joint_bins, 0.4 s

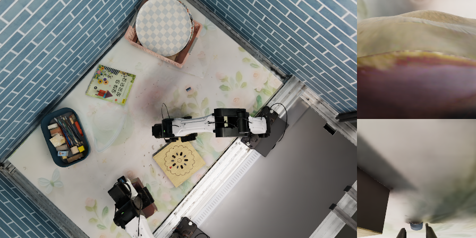R joints 40 124 85 -77 3 -7, 232 -125 21, -29 -32 -90, 73 -68 0, 19. L joints -12 86 60 -65 0 7, 238 251 98, -2 1 -100, -34 -94 0, 74. Camera 239 -26 1283, 6 -7 -100, -80 -60 0

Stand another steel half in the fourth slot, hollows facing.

128 129 128 127 128 128 30 128 128 128 128 128 128 92
